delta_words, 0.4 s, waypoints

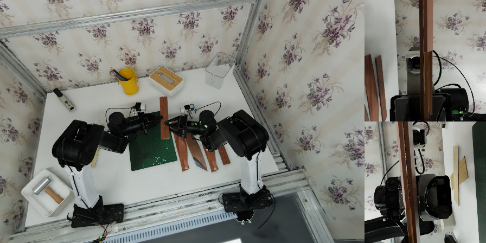R -75 749 421, -99 6 15, 4 100 -8, 25. L -108 741 450, 94 2 35, 1 -100 3, 4. Camera 877, -1 86 51, 100 1 0

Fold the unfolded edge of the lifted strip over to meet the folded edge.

R right 2 up 3 away 1 tipaway 2 cw 1 tipleft 1 open 1 L right 1 up 2 tipaway 0 close 4
